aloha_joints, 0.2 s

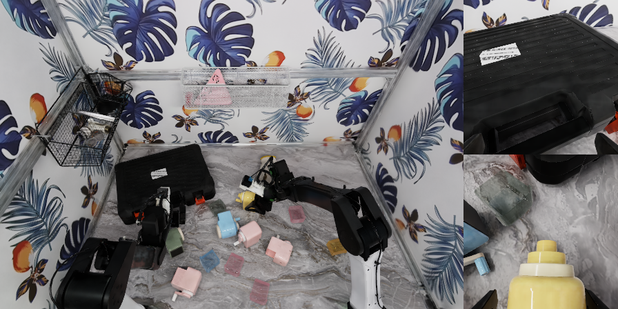R joints 24 119 79 -17 -32 -41, 414 -25 49, 19 67 -71, 96 -27 1, 71. L joints -8 91 20 50 -6 2, 387 276 85, 93 0 -36, -2 -100 -7, 92. Camera -96 56 872, 67 -1 -74, -2 -100 0
[-0.136, 1.583, 0.353, 0.868, -0.113, 0.029, 1.00, 0.420, 2.085, 1.377, -0.291, -0.567, -0.722, 0.77]

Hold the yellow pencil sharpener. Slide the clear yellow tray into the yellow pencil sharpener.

[-0.136, 1.583, 0.353, 0.868, -0.113, 0.029, 1.00, 0.425, 2.087, 1.384, -0.313, -0.580, -0.713, 0.77]
